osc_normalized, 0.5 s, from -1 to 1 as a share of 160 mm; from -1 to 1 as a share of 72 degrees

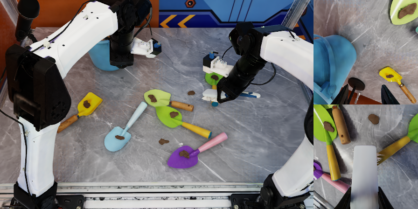R 312 -212 111, 3 20 -98, 72 -69 -12, 32. L 416 112 170, 32 16 -93, -94 -5 -33, 48. Camera -116 4 720, 55 -1 -84, -1 -100 0

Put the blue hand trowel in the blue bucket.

[0.000, 0.000, 0.000, 0.000, 0.000, 0.000, 1.00, -0.323, -0.212, -0.364, -0.069, 0.160, 0.404, -0.25]
